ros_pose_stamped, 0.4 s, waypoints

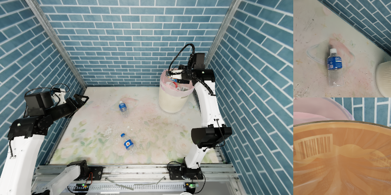R 495 -275 367, 79 16 -59, 60 -6 79, 54. L 296 291 328, 81 -24 -54, 20 -75 63, 94. Camera -55 -60 797, 64 -1 -77, -1 -100 1
right_pose: {position: {x: 0.4950, y: -0.2746, z: 0.3674}, orientation: {x: 0.624, y: 0.637, z: 0.375, w: 0.254}}
right_gripper: {position: 0.0536}
left_pose: {position: {x: 0.2963, y: 0.2908, z: 0.3275}, orientation: {x: 0.844, y: 0.242, z: 0.404, w: 0.256}}
left_gripper: {position: 0.0939}

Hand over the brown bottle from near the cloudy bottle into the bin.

right_pose: {position: {x: 0.5001, y: -0.2903, z: 0.3607}, orientation: {x: 0.655, y: 0.619, z: 0.347, w: 0.259}}
right_gripper: {position: 0.0352}
left_pose: {position: {x: 0.2974, y: 0.3061, z: 0.3253}, orientation: {x: 0.825, y: 0.273, z: 0.432, w: 0.239}}
left_gripper: {position: 0.0942}
